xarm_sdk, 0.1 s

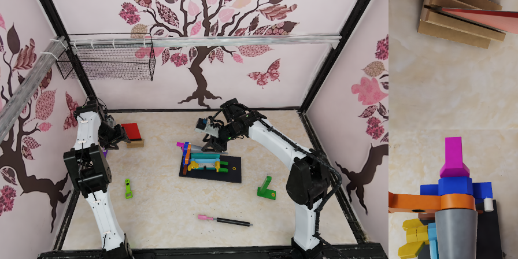R 385 8 180, 8 69 -72, 99 -15 -4, 44. L 449 373 111, 15 -31 -94, 30 -89 35, 54. Camera -126 64 894, 64 -1 -77, -3 -100 0
right.set_servo_cartesian([385.1, 8.2, 180.2, -177.2, -44.1, 79.3])
right.set_gripper_position(419)
left.set_servo_cartesian([449.4, 373.0, 110.8, 159.7, -2.3, 19.6])
left.set_gripper_position(515)

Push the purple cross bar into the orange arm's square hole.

right.set_servo_cartesian([385.2, 7.4, 175.2, -176.6, -43.4, 78.9])
right.set_gripper_position(416)
left.set_servo_cartesian([448.3, 412.1, 112.8, 167.5, -10.4, 11.5])
left.set_gripper_position(520)
